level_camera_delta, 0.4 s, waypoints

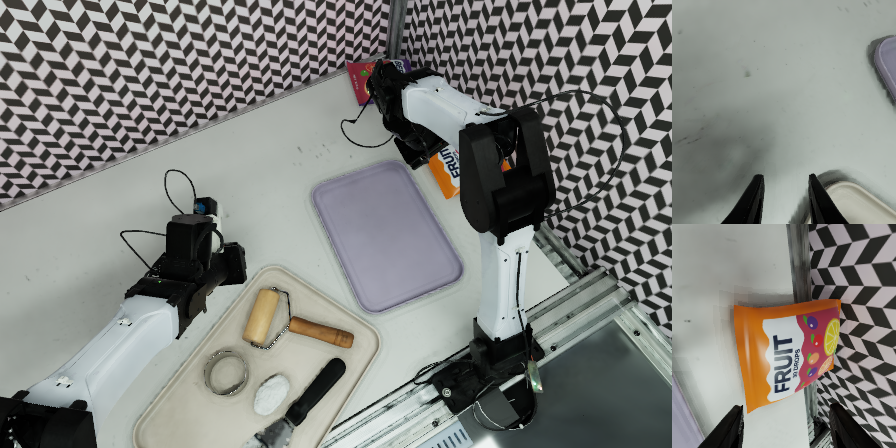R 204 722 557, 54 80 25, 75 -60 28, 59. L -194 742 336, 14 77 63, 98 -19 2, 32. Camera 804, 0 88 47, 100 1 0

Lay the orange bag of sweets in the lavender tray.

R503503499497497497501 L503453512517502498501
